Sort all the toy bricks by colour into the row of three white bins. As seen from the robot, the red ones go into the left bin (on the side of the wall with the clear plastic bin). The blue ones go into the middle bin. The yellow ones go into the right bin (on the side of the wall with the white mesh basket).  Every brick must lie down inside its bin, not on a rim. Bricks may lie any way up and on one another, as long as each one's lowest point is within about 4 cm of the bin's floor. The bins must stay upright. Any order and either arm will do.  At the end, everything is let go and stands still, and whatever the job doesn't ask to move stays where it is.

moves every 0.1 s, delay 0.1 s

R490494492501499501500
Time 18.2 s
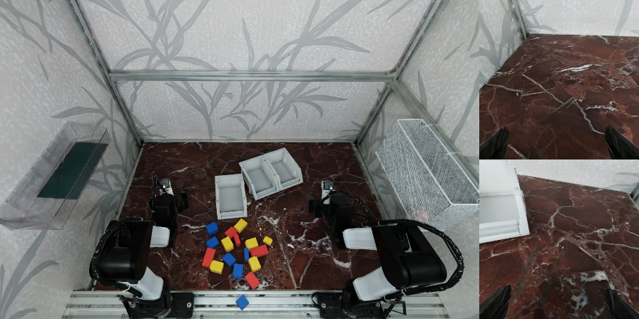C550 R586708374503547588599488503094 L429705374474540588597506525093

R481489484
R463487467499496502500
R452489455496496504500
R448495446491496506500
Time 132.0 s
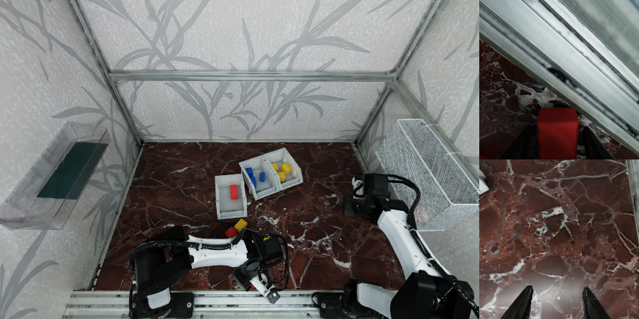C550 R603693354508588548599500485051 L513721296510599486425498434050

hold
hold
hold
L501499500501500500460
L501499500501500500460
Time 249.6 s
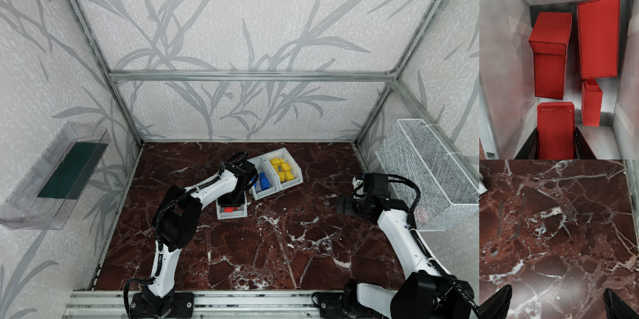C550 R604692354509588547599499483092 L489712364483597514598516512031

L502505501500500500508
L501505500
L501504500
L501503500
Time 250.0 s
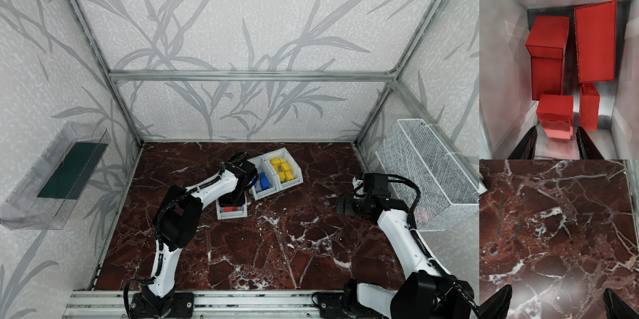C550 R604692354509588547599499483092 L489712365483597515598515512039

L501503500
L501503500
L500502500
hold
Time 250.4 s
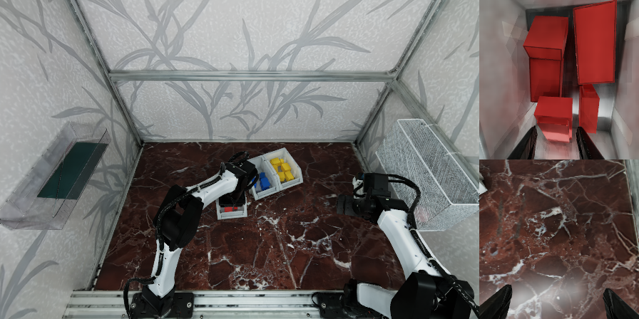C550 R604692354509588547599499483092 L490713365483597515598515512039

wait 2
L500482500503500497500
L501463500507500495500
L497443499512500491500
L492425498516500488500
L472428493518499487500
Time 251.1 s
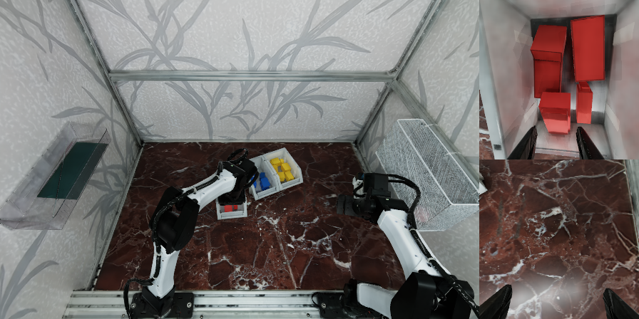C550 R604692354509588547599499483092 L490706365487597521599510513039

L454441490518498488500
L435466486516498491500
L430478488516499493500
L430488490516501495540
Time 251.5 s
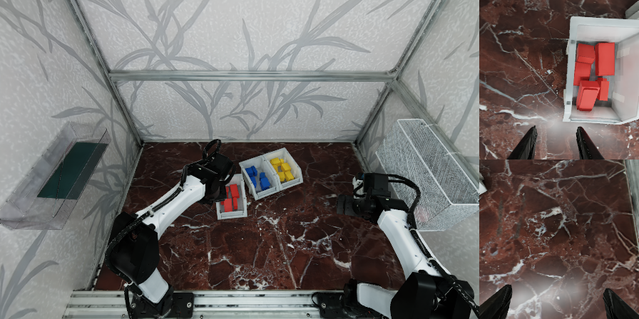C550 R604692354509588547599499483092 L468690359493593536598499522039

L433491492516502496540
L434494493514503499534
L434496494513504501514
L436497495510505504507
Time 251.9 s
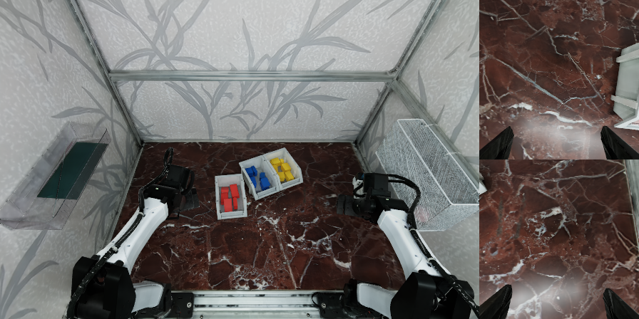C550 R604692354509588547599499483092 L441691352489589544595497530092

L437497495508506505500
L453499499505508504500
L467501502503509503500
L488499506503511501500
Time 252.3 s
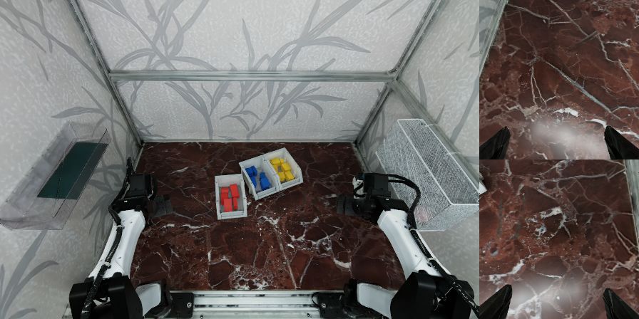C550 R604692354509588547599499483092 L420693348483589543594502534092

L499498509504510500500
L504497509505508499500
L505495509506506499500
L504495508505505499500
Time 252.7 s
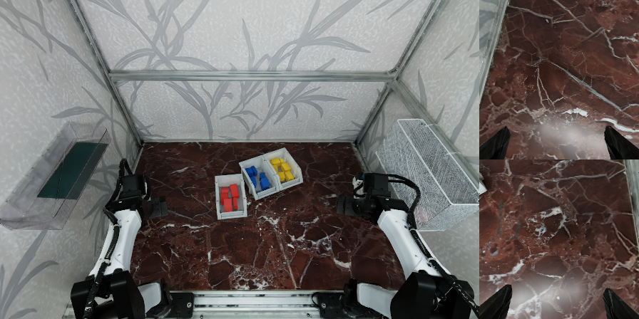C550 R604692354509588547599499483092 L419694348485589543596502529092

L503495508505504499500
L503495507505503499500
L502496505504502500500
L501497502
